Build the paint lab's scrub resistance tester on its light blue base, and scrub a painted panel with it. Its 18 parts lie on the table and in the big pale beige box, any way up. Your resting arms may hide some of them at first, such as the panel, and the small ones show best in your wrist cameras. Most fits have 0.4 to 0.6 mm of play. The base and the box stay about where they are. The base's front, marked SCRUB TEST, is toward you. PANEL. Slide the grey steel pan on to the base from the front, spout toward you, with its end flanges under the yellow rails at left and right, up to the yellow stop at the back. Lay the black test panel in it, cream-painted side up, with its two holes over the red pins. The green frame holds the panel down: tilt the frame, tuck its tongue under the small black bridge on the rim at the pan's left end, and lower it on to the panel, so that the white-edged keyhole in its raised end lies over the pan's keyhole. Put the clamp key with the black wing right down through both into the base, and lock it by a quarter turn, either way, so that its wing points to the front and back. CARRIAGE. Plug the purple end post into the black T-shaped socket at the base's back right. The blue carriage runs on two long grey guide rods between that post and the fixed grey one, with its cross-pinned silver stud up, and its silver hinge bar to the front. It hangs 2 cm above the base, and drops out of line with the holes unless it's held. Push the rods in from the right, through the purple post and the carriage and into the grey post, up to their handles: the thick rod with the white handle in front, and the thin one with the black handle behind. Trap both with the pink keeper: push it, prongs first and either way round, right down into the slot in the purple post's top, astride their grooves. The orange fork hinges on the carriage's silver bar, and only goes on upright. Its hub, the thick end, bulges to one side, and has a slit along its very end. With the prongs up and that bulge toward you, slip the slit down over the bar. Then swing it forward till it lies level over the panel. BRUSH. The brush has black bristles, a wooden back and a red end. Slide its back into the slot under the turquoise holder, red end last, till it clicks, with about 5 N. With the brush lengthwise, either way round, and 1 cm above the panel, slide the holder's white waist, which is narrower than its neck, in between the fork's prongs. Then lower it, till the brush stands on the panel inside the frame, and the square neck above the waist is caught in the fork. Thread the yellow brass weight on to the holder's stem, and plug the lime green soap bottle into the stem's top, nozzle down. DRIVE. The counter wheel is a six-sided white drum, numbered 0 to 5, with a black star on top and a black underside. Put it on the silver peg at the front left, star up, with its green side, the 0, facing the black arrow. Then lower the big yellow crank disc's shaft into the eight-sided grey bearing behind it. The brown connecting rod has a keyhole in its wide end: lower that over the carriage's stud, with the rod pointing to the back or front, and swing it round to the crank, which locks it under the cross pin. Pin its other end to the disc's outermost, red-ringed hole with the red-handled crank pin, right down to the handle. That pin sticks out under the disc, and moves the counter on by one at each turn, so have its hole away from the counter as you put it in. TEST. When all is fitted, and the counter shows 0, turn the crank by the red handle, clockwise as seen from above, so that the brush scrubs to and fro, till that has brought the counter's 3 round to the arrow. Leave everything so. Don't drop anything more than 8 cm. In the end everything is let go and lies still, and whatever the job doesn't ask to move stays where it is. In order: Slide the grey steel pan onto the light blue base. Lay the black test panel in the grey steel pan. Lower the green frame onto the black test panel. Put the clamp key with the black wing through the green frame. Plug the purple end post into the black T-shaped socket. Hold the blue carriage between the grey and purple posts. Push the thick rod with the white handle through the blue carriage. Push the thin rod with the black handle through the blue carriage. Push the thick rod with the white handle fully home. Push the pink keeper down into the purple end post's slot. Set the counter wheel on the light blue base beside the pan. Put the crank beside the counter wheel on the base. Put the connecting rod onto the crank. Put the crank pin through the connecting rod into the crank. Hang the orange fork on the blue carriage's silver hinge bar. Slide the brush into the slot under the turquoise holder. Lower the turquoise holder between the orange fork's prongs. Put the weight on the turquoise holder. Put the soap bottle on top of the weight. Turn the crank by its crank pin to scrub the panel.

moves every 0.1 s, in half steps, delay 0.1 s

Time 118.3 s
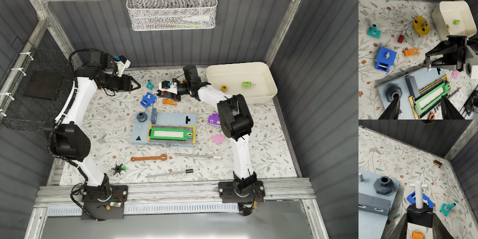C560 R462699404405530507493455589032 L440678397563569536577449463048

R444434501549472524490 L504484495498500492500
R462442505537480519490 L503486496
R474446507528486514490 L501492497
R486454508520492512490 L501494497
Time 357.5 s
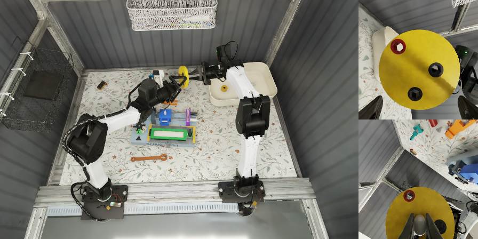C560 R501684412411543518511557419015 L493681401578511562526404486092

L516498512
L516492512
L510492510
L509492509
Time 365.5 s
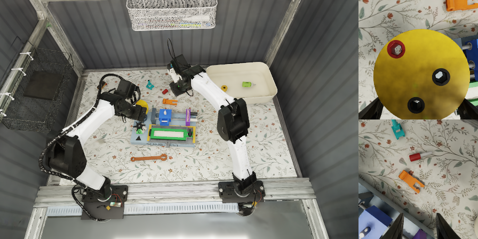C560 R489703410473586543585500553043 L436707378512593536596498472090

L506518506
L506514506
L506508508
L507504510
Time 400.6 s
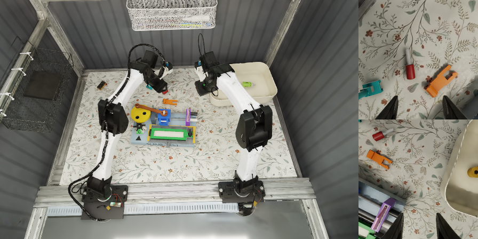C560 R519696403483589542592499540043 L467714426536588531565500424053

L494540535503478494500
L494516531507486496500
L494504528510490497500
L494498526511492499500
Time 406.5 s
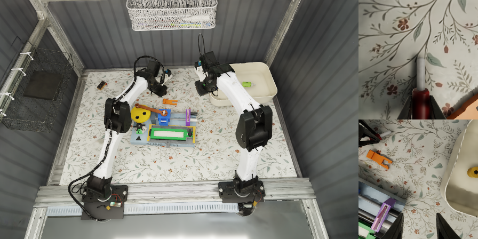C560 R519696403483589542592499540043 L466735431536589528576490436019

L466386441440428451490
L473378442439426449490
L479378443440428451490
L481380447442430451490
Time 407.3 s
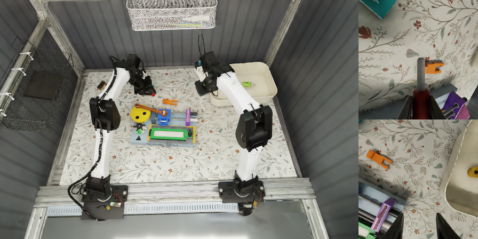C560 R519696403483589542592499540043 L453718418555583507581445519019

L474406443437438459490
L474404443435438460490
L475402445435440460490
L475400445436440461490
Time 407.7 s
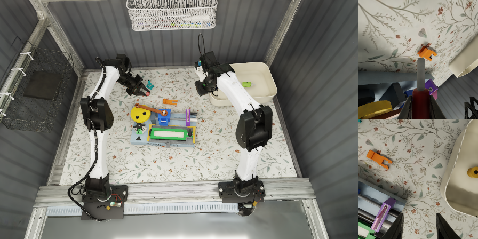C560 R519696403483589542592499540043 L446711411566575501560447560019

L476404442434442461490
L476404442432442462490
L474404448434444461490
L474404451435444460490
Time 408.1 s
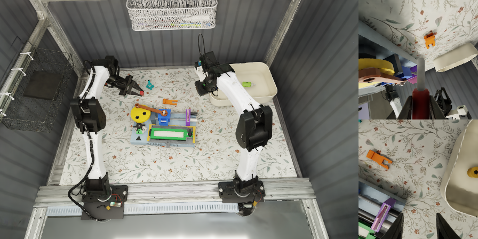C560 R519696403483589542592499540043 L440703404577564500527469591019

L470420452444452464490
L466434457455458467490
L480458463471472475490
L494478467481484481490
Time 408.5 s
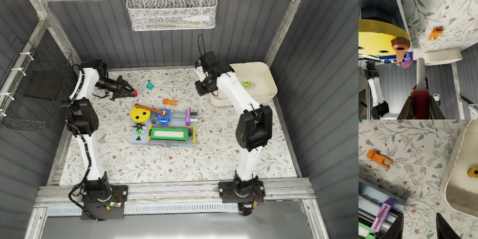C560 R519696403483589542592499540043 L434698399583556502504490599019

L507482478492492486490
L509476486498496488490
L510468488503498489490
L510462490503498489490
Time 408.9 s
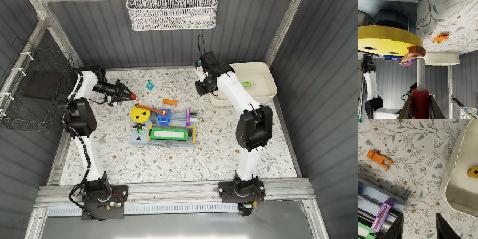C560 R519696403483589542592499540043 L433701397584554501499499600019

L510464488504498491490
L510464488504498491490
L510464488504498491490
L507464492504498491490
L506472494503498494490
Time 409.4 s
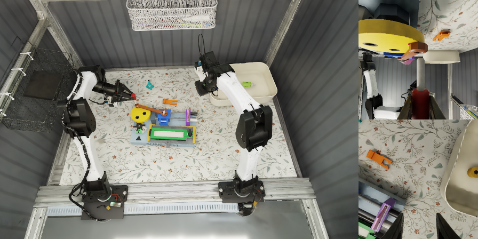C560 R519696403483589542592499540043 L433699396585552502499498600019

L503488496
hold
L500506500
L500506500
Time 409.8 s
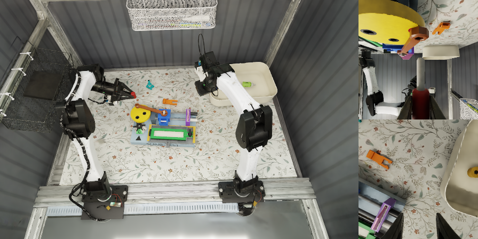C560 R519696403483589542592499540043 L434696395586550504498497600019

L500506500
L498504501
hold
hold
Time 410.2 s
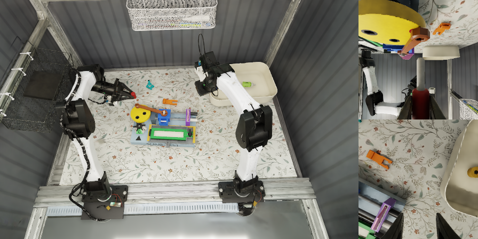C560 R519696403483589542592499540043 L434696395587550503498497600019

hold
L498510501499500507490
L498516501498500513490
L497522499498500513490
L496526500499500512490
L497528499500500509490
L497526499501500506490
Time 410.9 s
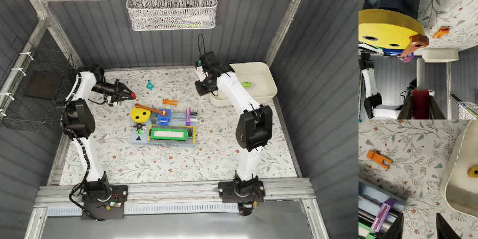C560 R519696403483589542592499540043 L433698395585552504497498600019

L497520499501502506490
L497512499503502505490
L498508501503502505490
L497508499503502505490
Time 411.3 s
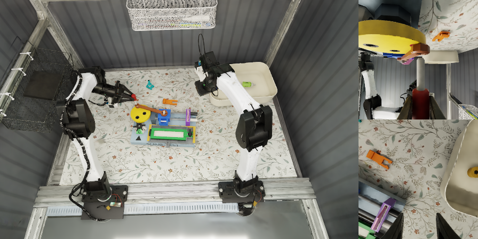C560 R519696403483589542592499540043 L433701395585553504497498600019

L497508499501502506490
L499508498501502506490
L499508498501502506490
L499506498
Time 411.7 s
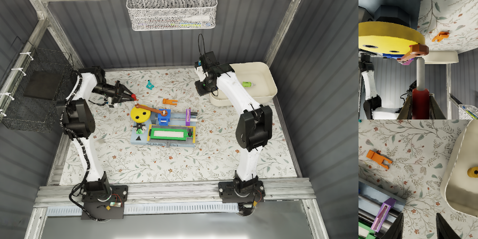C560 R519696403483589542592499540043 L433701395585553504497498600019

L499504498
hold
hold
hold
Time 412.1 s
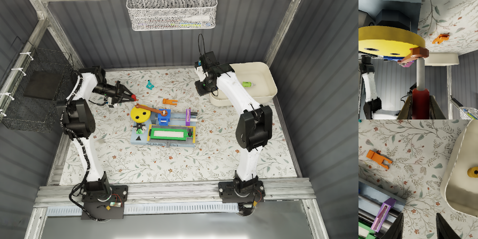C560 R519696403483589542592499540043 L433702395584555503497498600019

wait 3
L502496499
L504496500501500497490
L503496501
L503494501
L502494499
L502494499
L502494499
L503494501
L503494501
L501496502
L501496502
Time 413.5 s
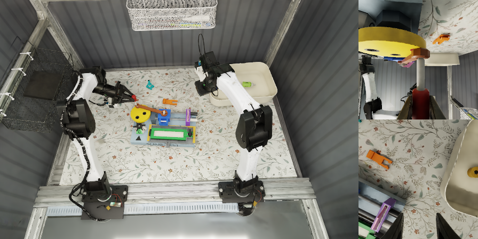C560 R519696403483589542592499540043 L433702395584555503498498600019

hold
hold
hold
hold
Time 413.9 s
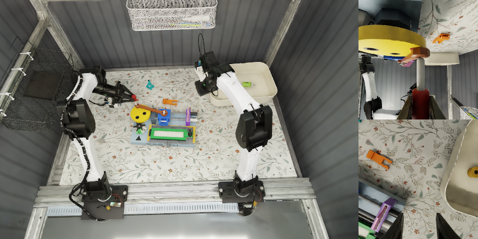C560 R519696403483589542592499540043 L434702395584554503497498600019

L500504500
L500510500
L500516500
L502520499
L500516500
L498512501
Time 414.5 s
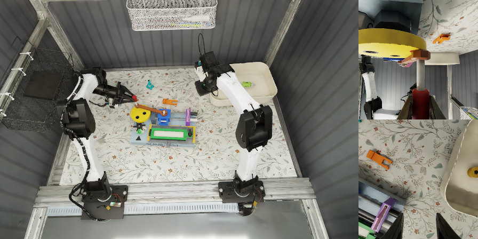C560 R519696403483589542592499540043 L434703395585553503498498600019

L498508501
L497508499
L497508499
L497508499
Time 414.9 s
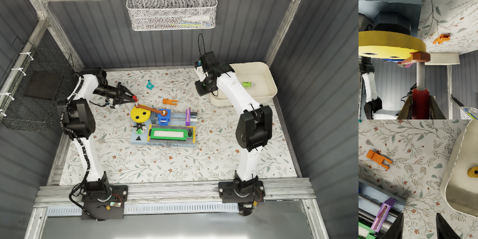C560 R519696403483589542592499540043 L434704395585553503498498600019

L497504499
hold
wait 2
L502502495
L503502489500500504490
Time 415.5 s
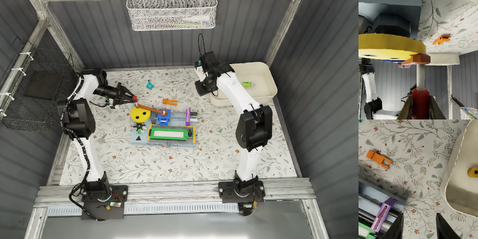C560 R519696403483589542592499540043 L434704395584553503498498600019

L503502489
L503500494
hold
hold
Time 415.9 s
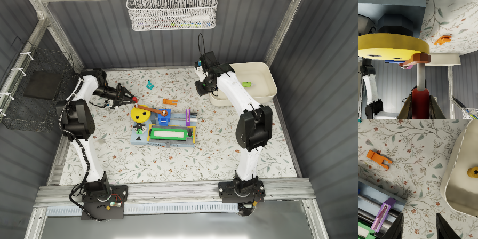C560 R519696403483589542592499540043 L434704394584555504498496600019

hold
hold
hold
L502508499
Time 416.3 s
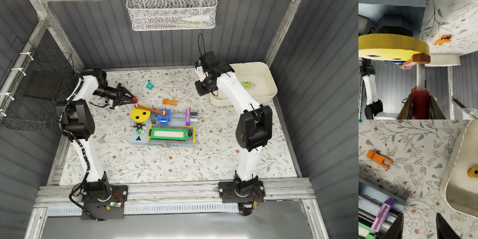C560 R519696403483589542592499540043 L434704394583555504498497600019

L502514499
L502514499
L502516499
L502520499
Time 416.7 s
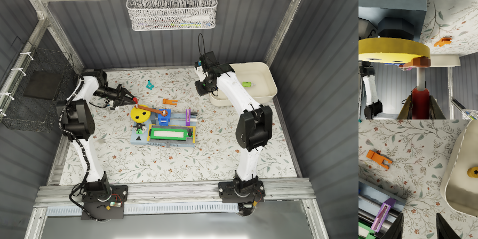C560 R519696403483589542592499540043 L434705393583555504497497600019

L502522499
L501526502
L501534502
L500534500
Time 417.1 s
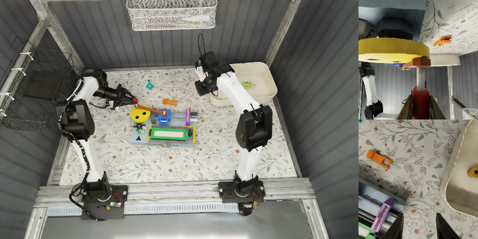C560 R519696403483589542592499540043 L434705393584554505497495600019

L500540500
L500500500500500500490
hold
hold
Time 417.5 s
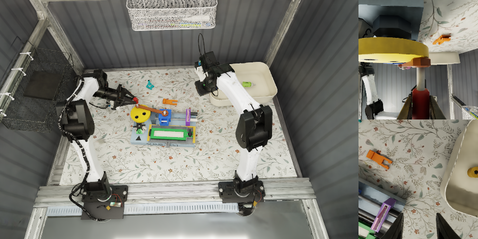C560 R519696403483589542592499540043 L435705394585553506497494600019

hold
L499506498498500508490
L500512496497500515490
L498514496498500510490
L495516496501500502490
L492518498497500495490
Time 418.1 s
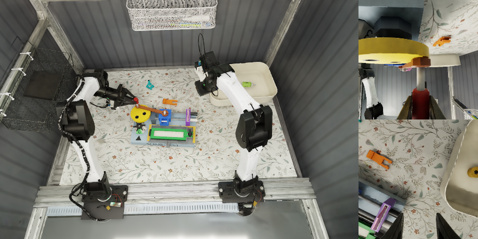C560 R519696403483589542592499540043 L435705393583556506498494600019

L490520498494500489490
L495522498488502490490
L494524501483502489490
L497526504481500494490
